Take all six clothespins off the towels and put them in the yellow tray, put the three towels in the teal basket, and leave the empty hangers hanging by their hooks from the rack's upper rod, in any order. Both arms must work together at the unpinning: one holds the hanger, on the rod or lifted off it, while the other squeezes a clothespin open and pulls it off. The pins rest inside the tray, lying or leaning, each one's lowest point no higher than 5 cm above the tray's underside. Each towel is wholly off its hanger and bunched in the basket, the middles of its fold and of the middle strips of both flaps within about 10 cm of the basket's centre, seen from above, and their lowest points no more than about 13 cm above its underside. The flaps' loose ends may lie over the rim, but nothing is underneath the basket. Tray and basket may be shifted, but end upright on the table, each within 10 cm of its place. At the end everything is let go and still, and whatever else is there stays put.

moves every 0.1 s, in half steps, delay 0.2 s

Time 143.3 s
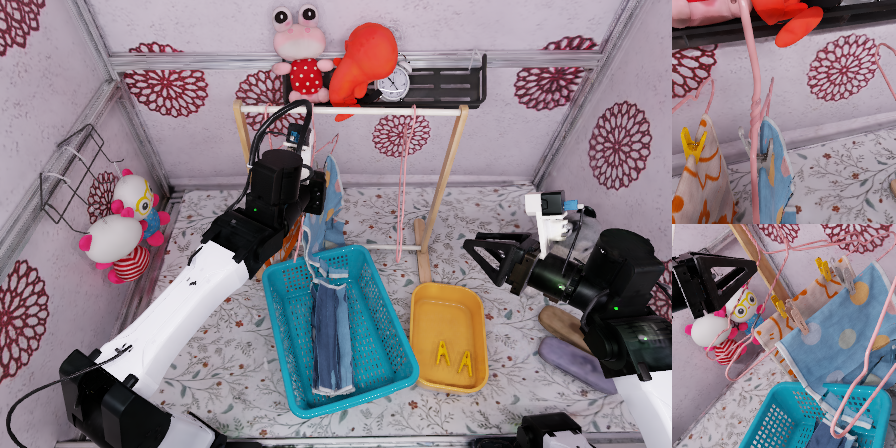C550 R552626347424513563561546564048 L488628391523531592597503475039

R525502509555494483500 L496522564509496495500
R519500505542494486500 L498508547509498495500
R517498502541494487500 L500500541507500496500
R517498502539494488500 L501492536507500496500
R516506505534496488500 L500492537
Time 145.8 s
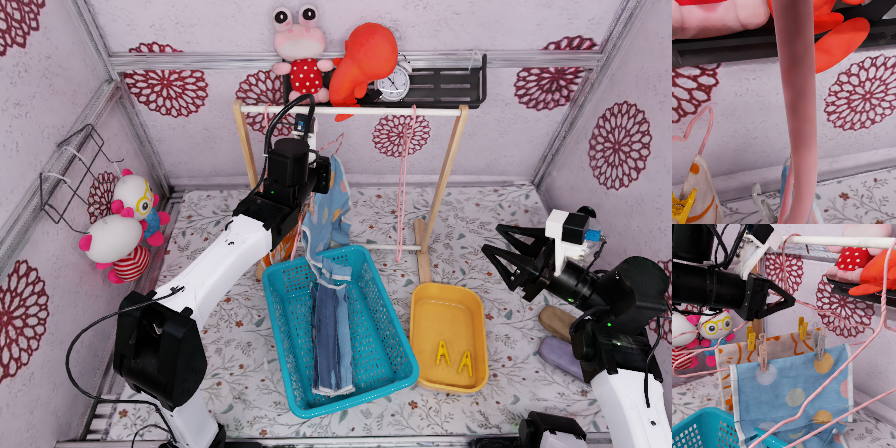C550 R561627350421493561562501579048 L489636412521525594597501478005

hold
hold
hold
L497482495493498499496
L493462492488498500496
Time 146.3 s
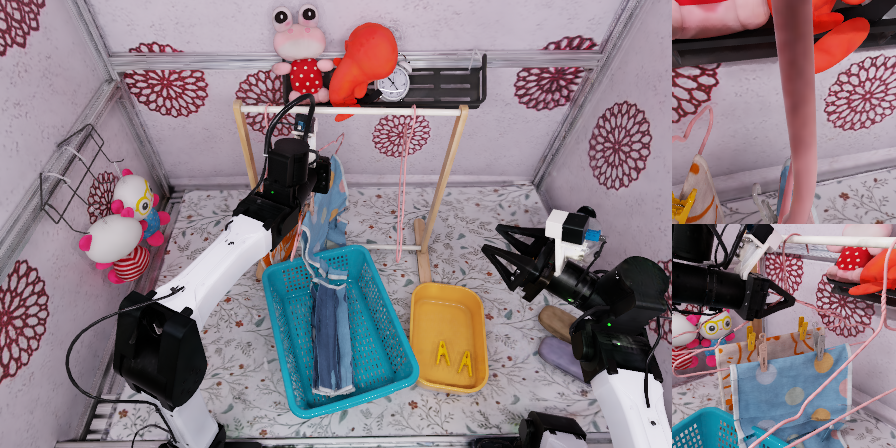C550 R561627350421493561562501579049 L489636412521525594597501478005

R490496494487502505500 L491444487486498499496
R480492488471502509500 L489440481483498498496
R473488485459502513500 L488456470481498499496
R469480481453502514500 L489474463479498500496
R471484481450502516500 L486490450482500501496
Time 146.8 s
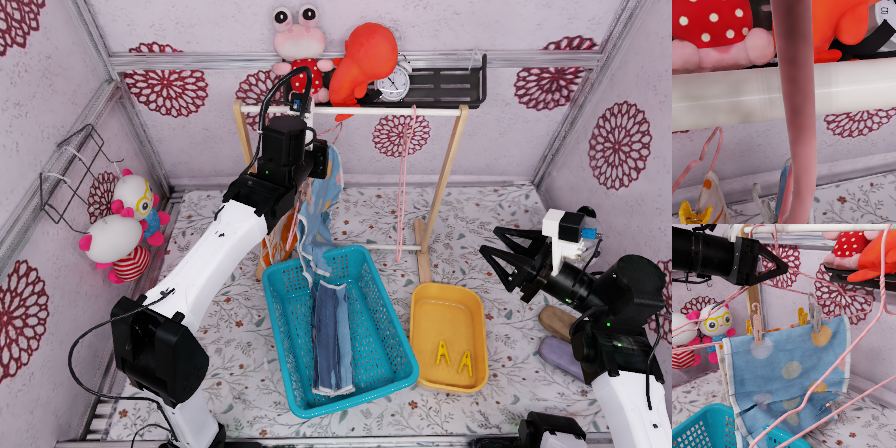C550 R560628350422497563562509578049 L488624411521528594598500479005

R471490481445504517500 L488488441485500502496
R471492481445504517500 L486470425495500498496
R471496484442504516500 L482442409504500495496
R472498490442504516500 L478430398511500494496
R471498493442504516500 L477434396512498493496
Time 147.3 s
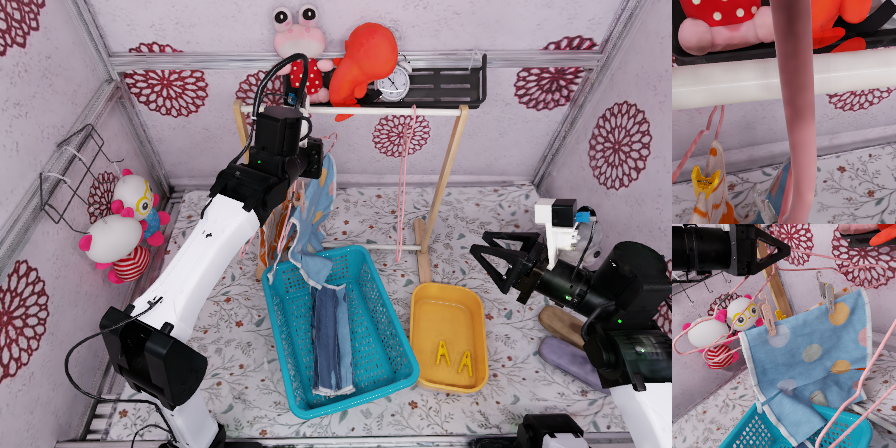C550 R553624345422507562560535572049 L485622404520537591598500479005

R479498495457504513500 L483458425509496495496
R477494496461504512500 L485472431507496496496
R475490496464504513500 L484480429507496496496
R474484494468502513500 L485484431507496496496
R471482498468502513500 L487470418511496496496
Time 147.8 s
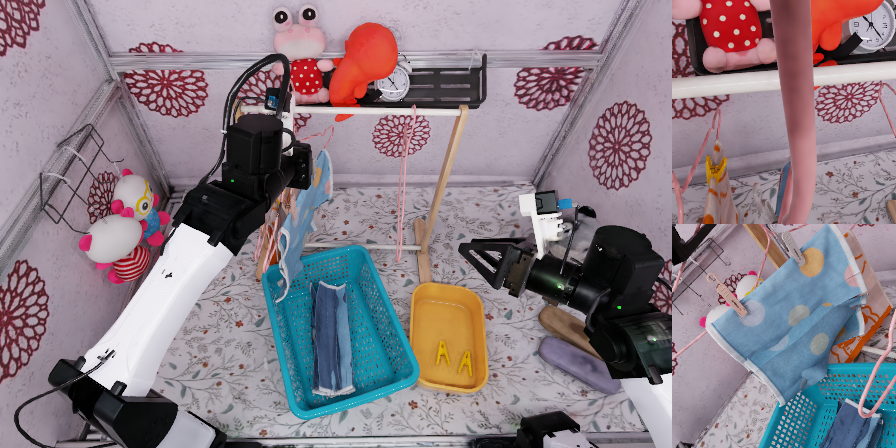C550 R548625343422520560558559556049 L482611388521530593598499478005

R468482500467502514500 L491462414515494494496
R468480500470502512500 L493470422511494494496
R465480503468502513500 L503474423509494495496
R463480507467502514500 L510482423507492496496
R464480506471502514500 L511494430504492498496
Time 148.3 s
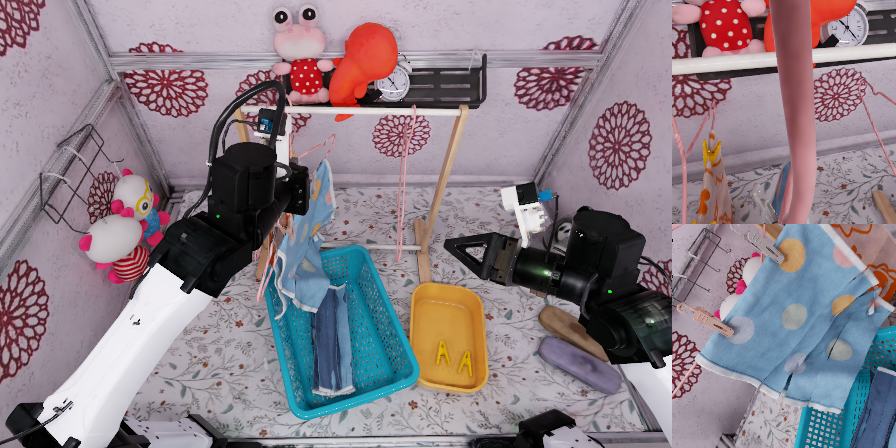C550 R542624343421528555555573541049 L483607373523524594597499477005

R458480512469502515500 L514498430501490497496
R453482514468502516500 L517498431501486497496
R457476513472500515500 L514500439501486497496
R453474514470500516500 L517496436503488496496
R453474514472500515500 L511492441503486496496
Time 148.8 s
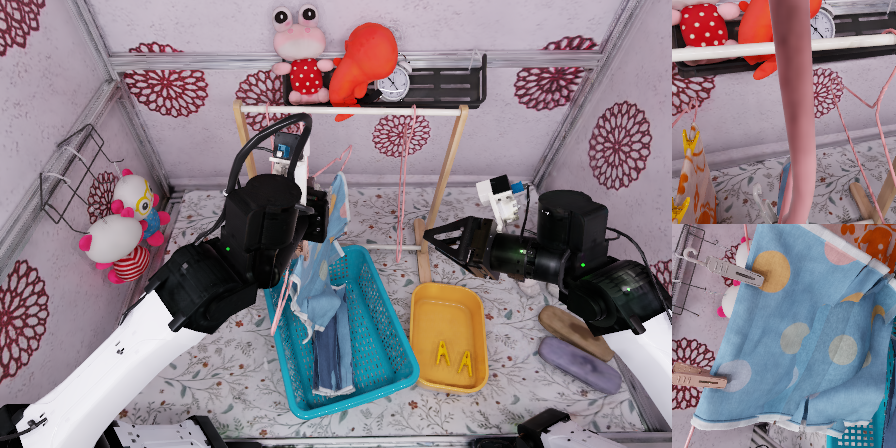C550 R535626346421536549551583521049 L491605359525523594597500474005

R450476514472500515500 L508488445503484496496
R465480508482500512500 L499488462502486495496
R471480505485500510500 L494492473503484496496
R473476506487498509500 L494498476501486497496
R471474505490498510500 L500496475502488499496
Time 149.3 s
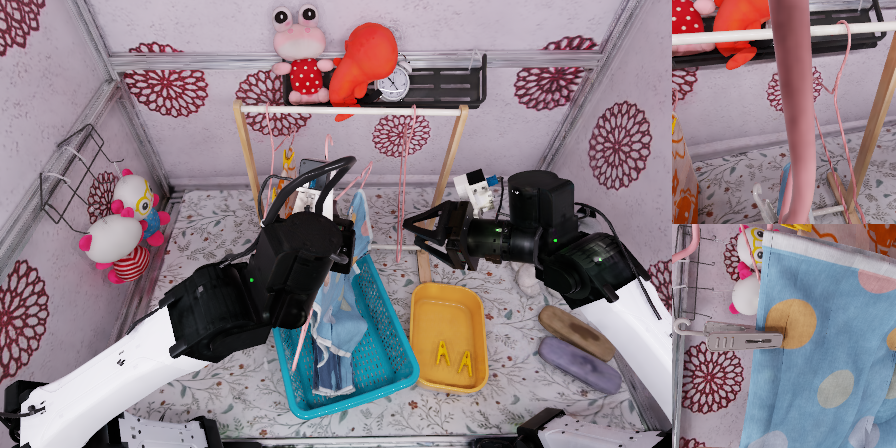C550 R528625349419540543546589504049 L498604348525522594597499475005

R472478507490498510500 L502496474501490497496
R475482500491496509500 L496496480502490499496
R476478502493496508500 L495498482502490499496
R476476502495496507500 L494496485502492499496
R475476500495496507500 L496496484502492499496
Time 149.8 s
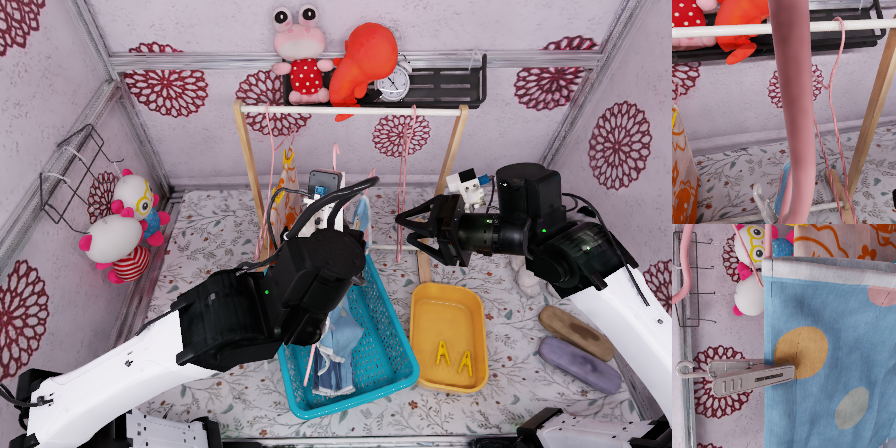C550 R525625351419542541544590495049 L501605343523522595597499477005

R477478499495494507500 L496496484502492499496
R480480497498496508500 L493496488502492499496
R485480497501494506500 L489498492502492499496
R485480494503494505500 L486498496502492499496
R485480494503494505500 L486496496503494501496
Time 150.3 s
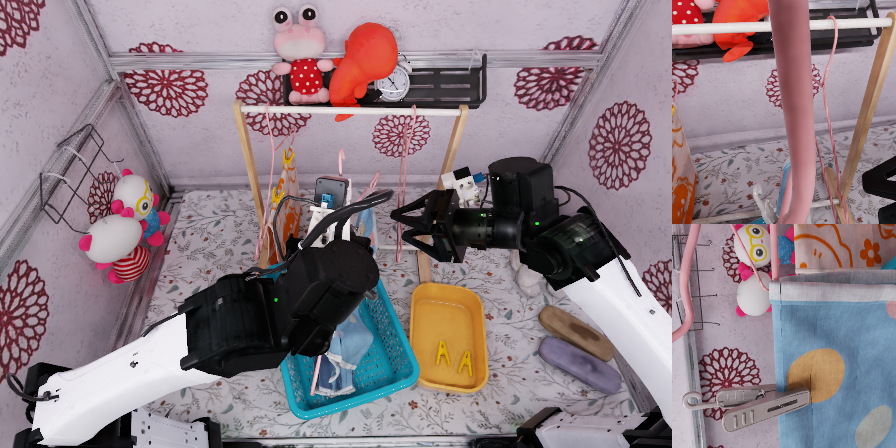C550 R523625352419542540542590491049 L503604341522522595597499478005

R485480494503494505500 L489496497
R488482495503494505500 L489496497
R491486496503496505500 L489498497
R495490498 L492498498
R496492500 L495498498
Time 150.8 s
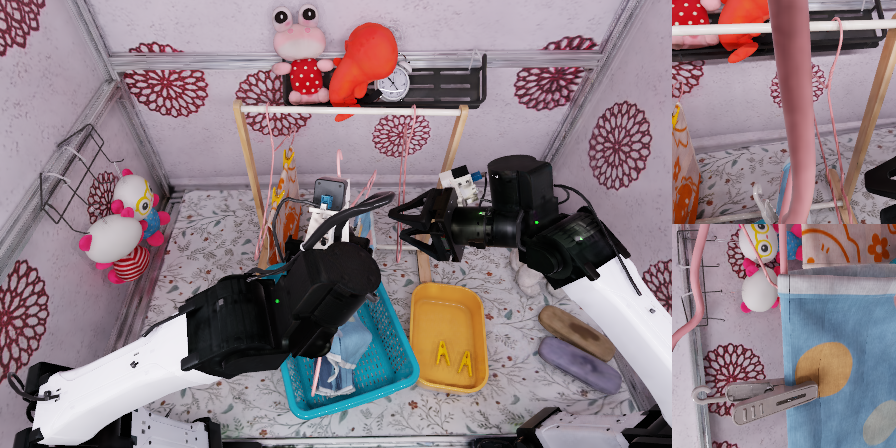C550 R522623352418541539541591491049 L502604341520521596598499479005

R496494502 L495498498
R499496503
hold
hold
hold
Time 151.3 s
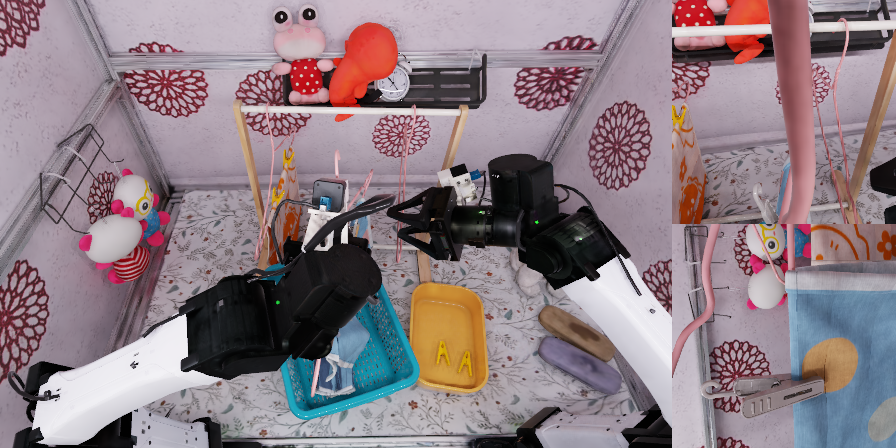C550 R521622352417540538540591493049 L501604341519521596598500481005

hold
hold
hold
hold
hold
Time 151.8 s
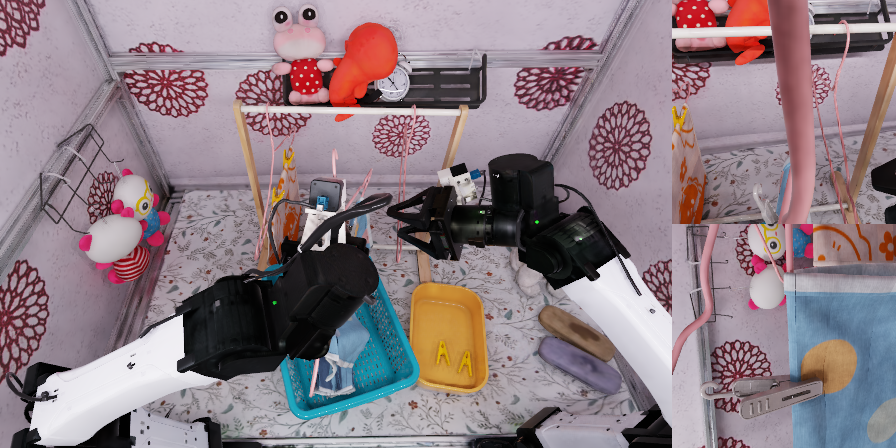C550 R521622352416539538540591493049 L501604340519520596598499481005

R479506503501500497500
R456508504504502498500
R439510506505502497500
R436508513508506498500
R442512523506510499500
R443516529505512502500
R458512528505510502500
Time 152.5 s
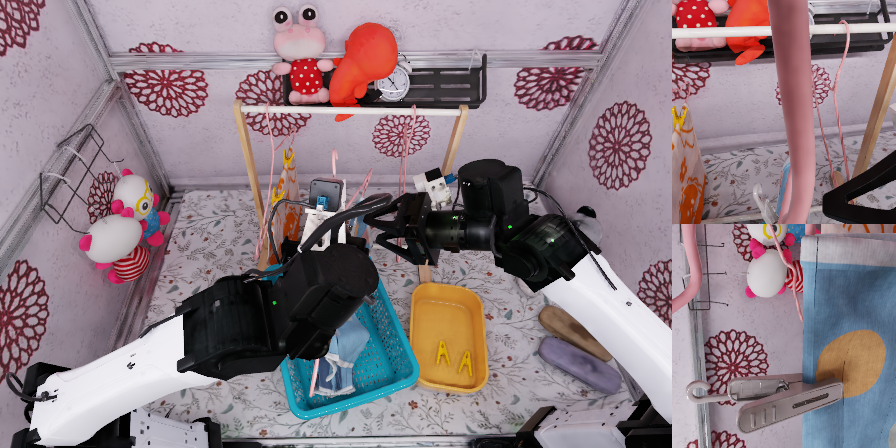C550 R511624350416540535542591495049 L501604340519520596598499481005

R471512525504510500500
R488508520503508501500
R494506515502508499500
R503510510502506499500
R508518507
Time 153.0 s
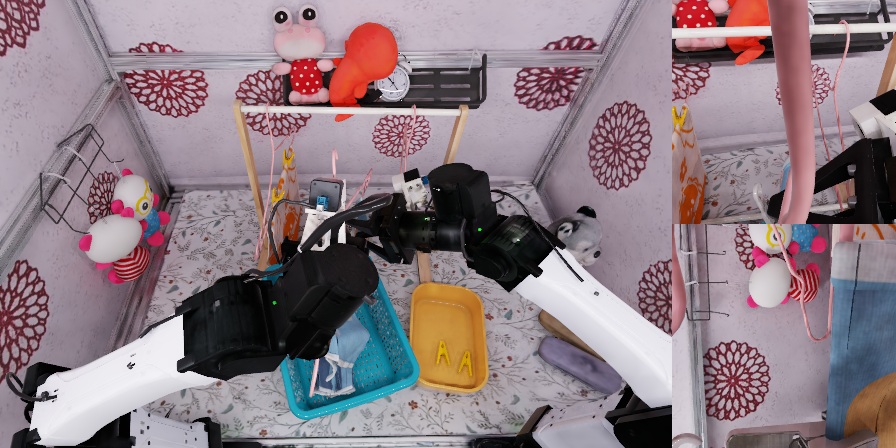C550 R503626353416539538541591496049 L501604340519520596598499481005

R522524502
R537524498
R544512492
R549512493
R543520495
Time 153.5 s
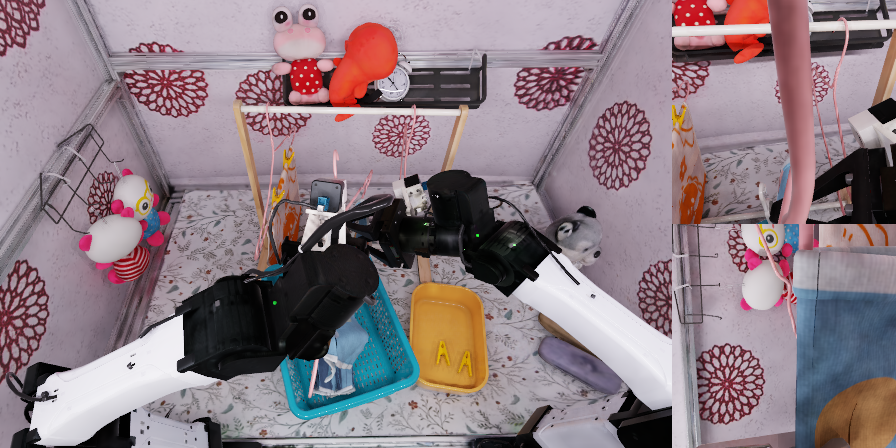C550 R505630353417540539541591495049 L501604340520521596598499480005

R541532496 L497498504
R537542498 L496498505
R535550501499502494500 L494496506502494499496
R529550502498504492500 L491494505502494499496
R524552503495504491500 L491494505502494499496
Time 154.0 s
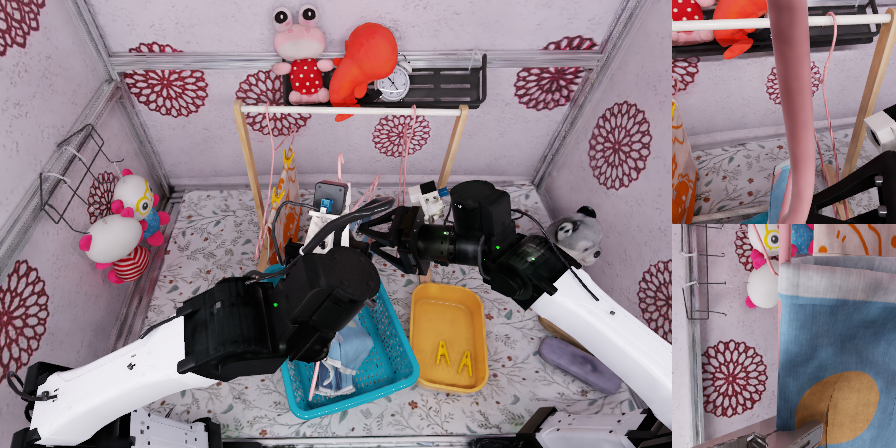C550 R511631351415536539538593498049 L502605339522522595597499477005

R520548503495504491500 L491492505504494498496
R520542503494504489500 L493490504503496496496
R530532500494504489500 L495490503
R541522496494504489500 L498492501
R554512491494504489509 L500494500
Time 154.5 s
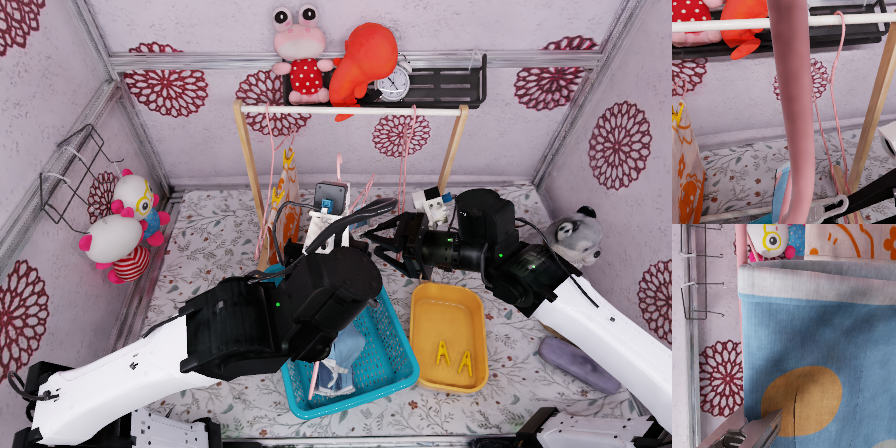C550 R512634352415534539537593499049 L502605340520522596598500480005

R560506485494504489509
R556500481495502491505
R546498479496500493500
R533496482497498495500 L505506497
R518476483500498496519 L507508496496504502496
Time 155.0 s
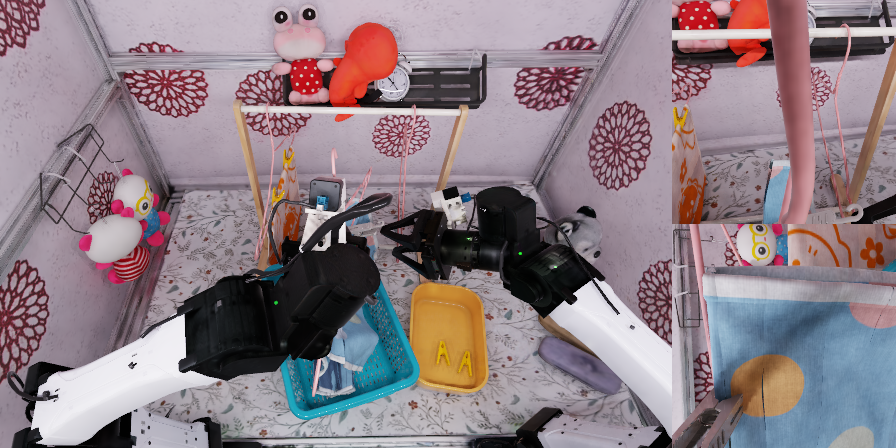C550 R521634351417537541539592495057 L501603341518520596598498482005

R508456486501498497519 L507506496496504502496
R505460488504498498509 L507506496496504502496
R503484494 L507508496497504504496
R504512495496498493500 L508510498497504504496
R505518497494498494500 L508510498
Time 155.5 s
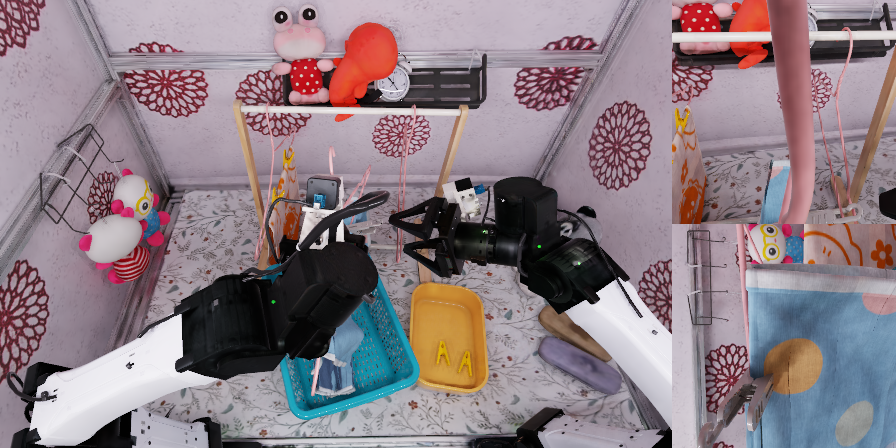C550 R523627350416536542538592497076 L500603340518520596598498482005

R504514498497498495500 L506508499
R503508496 L504508500
R503506496 L503506501
R502504499 L503506501
L503506501
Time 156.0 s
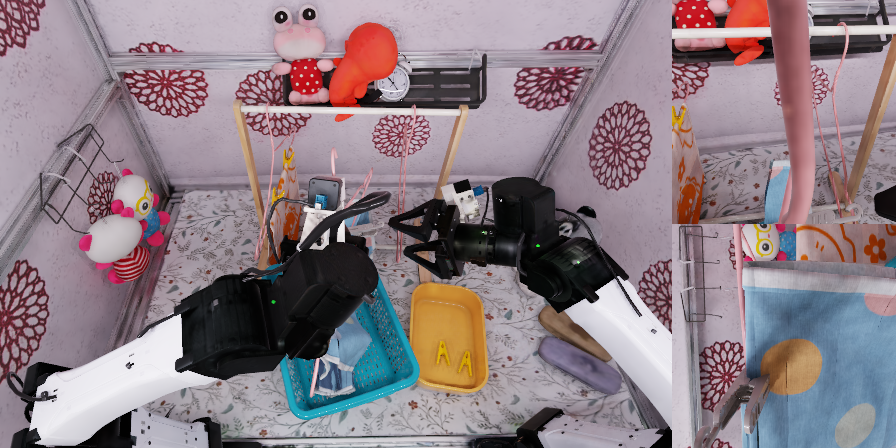C550 R523629349417538540540592496076 L501603340519521596598498481005

L503506501
L503504501
hold
hold
hold
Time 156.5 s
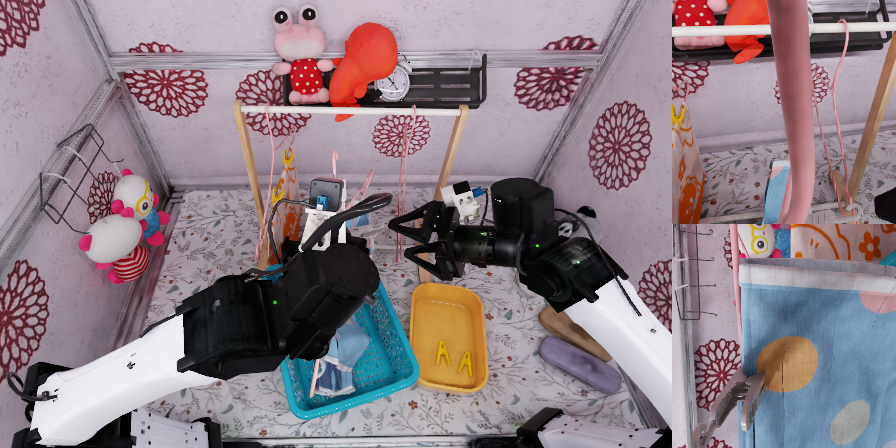C550 R523629349417539540541591496076 L501604340519521596598499481005

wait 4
R495494498498502501500
R488490495496504500500
R470498500496504500500
R459510504496504500500
R461520508495504498500
R467518514498506501500
R472512515499508503500
R474510515501506502500
